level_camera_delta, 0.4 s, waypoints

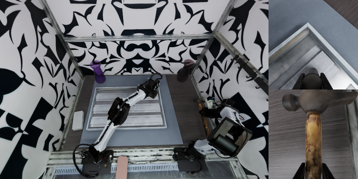R 522 797 376, -10 89 44, 98 16 -10, 25. L 170 817 573, 40 77 49, 76 1 -64, 23. Camera 880, 0 80 60, 100 0 0

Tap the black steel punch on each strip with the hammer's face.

R492498507501492492475 L500497500500500500528
